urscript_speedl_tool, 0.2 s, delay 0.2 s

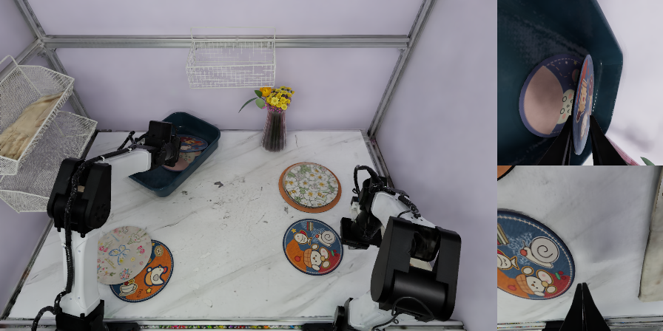R 289 779 357, -5 100 0, 98 5 -17, 0. L -265 743 709, 3 66 75, 24 -73 64, 21. Camera 824, 0 76 64, 100 0 0

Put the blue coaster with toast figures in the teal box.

speedl(in_tool([0.000, 0.000, 0.000, 0.00, 0.00, 0.00]), a=5) # right
rq_move(255) # right
speedl(in_tool([-0.001, -0.044, 0.013, 0.06, 0.00, 0.04]), a=5) # left
rq_move(193) # left
